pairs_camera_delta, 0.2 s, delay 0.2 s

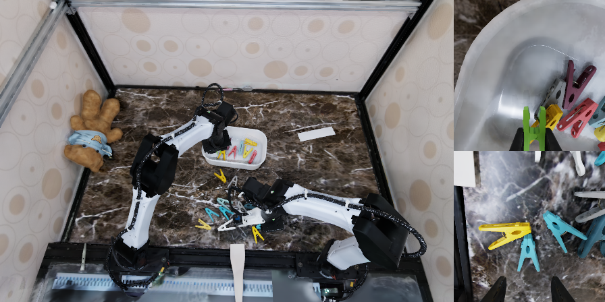R 133 237 911, 0 50 86, -14 -86 50, 46. L -35 -8 1058, 5 34 94, 96 -27 4, 17. Camera 961, 0 -50 -87

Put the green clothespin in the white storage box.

R: position x=+0 y=-1 z=-1 rotation rx=+0.3 ry=-0.3 rz=+0.1 grip=+1 | L: position x=+2 y=-3 z=-1 rotation rx=+0.3 ry=+0.2 rz=+0.0 grip=-17
